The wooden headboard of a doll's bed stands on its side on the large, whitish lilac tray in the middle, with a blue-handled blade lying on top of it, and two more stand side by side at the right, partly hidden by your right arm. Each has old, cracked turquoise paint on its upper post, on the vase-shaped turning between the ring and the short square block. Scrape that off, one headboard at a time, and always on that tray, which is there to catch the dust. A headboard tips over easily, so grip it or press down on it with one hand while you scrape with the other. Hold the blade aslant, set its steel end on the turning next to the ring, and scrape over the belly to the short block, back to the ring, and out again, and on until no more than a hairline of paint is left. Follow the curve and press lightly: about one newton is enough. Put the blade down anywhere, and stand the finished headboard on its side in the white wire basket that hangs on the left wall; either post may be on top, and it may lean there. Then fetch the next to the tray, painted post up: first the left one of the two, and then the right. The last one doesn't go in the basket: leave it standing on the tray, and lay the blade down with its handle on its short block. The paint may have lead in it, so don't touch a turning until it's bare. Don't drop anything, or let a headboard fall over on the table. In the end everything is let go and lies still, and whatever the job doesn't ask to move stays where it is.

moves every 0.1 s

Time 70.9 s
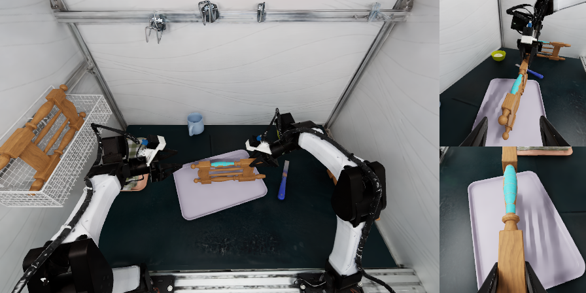C550 R529660359424565497494498600026 L467635344590523537538501407057

R478486494498488507490 L511508497500508499500
R481485493497490507490 L510504497501507499500
R481483496498491507490 L509504497500507499500
R482484495498492507490 L508504497499506499500
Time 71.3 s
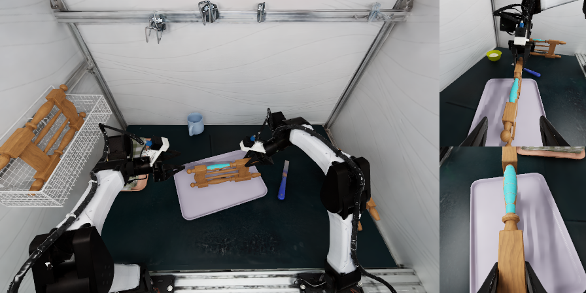C550 R525662360425566490485498599026 L469637345592523532533502406057

R483484493497493507490 L508504497499505499500
R484484493496493507490 L508504496499505499500
R484484494496494507490 L508504496499505499500
R485485495496494507490 L508504496498505498500
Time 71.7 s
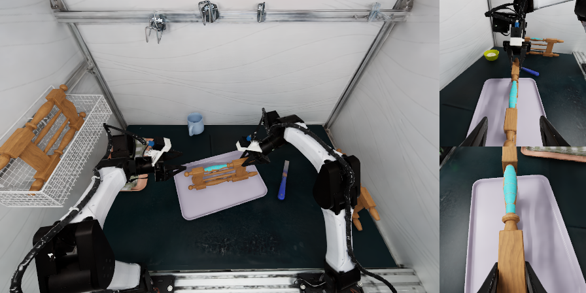C550 R522663361427566486479498598026 L470639346593523530530502405057

R488484492496496507490 L507502496498504498500
R490483491496497507490 L506500495498504498500
R492481491496498507490 L505499495499503499500
R492481492496498507490 L504499495499503499500
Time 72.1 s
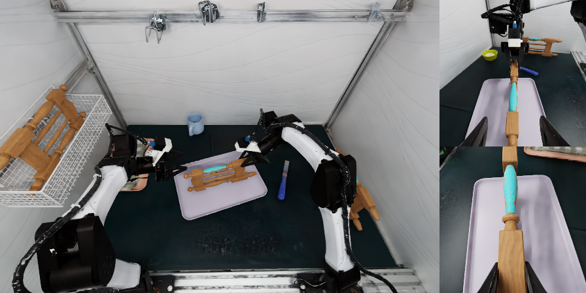C550 R521664361427567484477498597026 L470639346593523528529502404057

R491481493496499507490 L504499495498502499500
R491481493496499508490 L504499495498502498500
R492484493496499507490 L504499496498502498500
R494487494497499506490 L502499497
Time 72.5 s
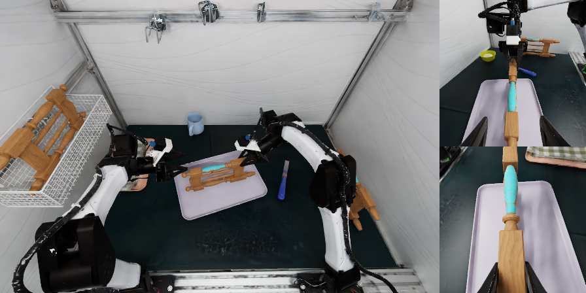C550 R520661360425564482476499597026 L471639345594522527527501404057

R496491496498500504490 L501500498
R498495498
R499498500
hold
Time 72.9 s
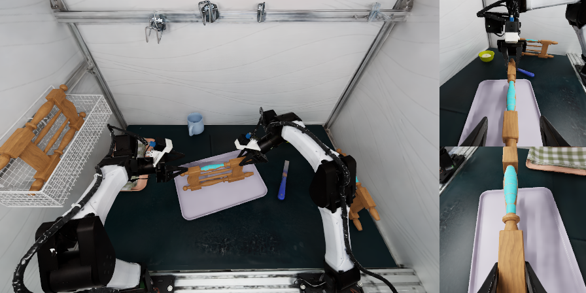C550 R519659359423561481476500597026 L471639344594522526527500404057

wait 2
R501507500501500498490
R501514499502500497490
R501515499502500497490
R502517499502500497490
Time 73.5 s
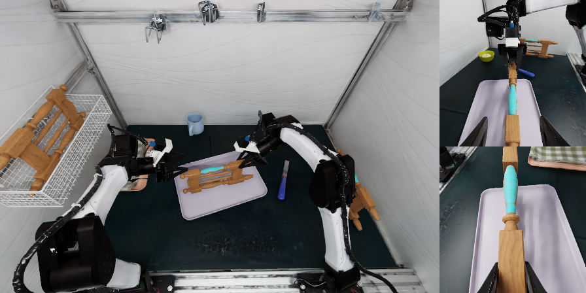C550 R519663358423561479475502597026 L471639344594522526526500404057

R503512502504500497490
R503511503505500497490
R504510503505500497490
R504510503505500497490
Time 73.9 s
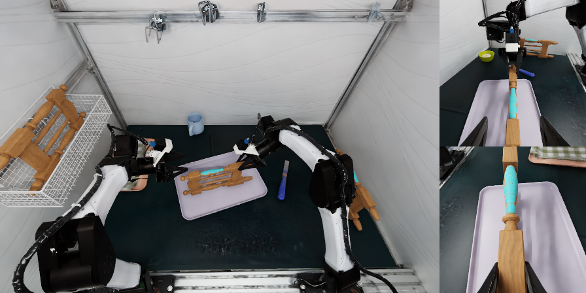C550 R519666358424561479475502597026 L471639344594522526526500404057

R504510502505500497490
R504510502505500497490
R504508502505500497490
R504504503505500497490
